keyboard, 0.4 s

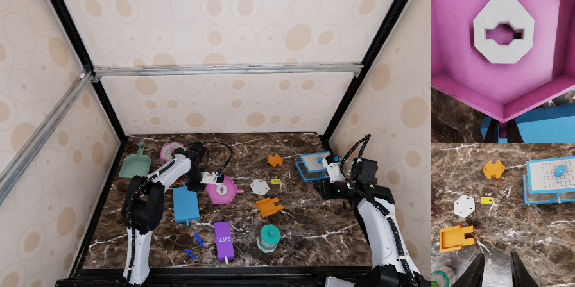R 384 709 430, -21 77 61, 98 13 16, 31. L -68 849 504, 22 98 4, -5 5 -100, 8. Camera 907, -1 74 67, 100 1 0

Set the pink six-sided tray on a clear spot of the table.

L> f3 w1 x8
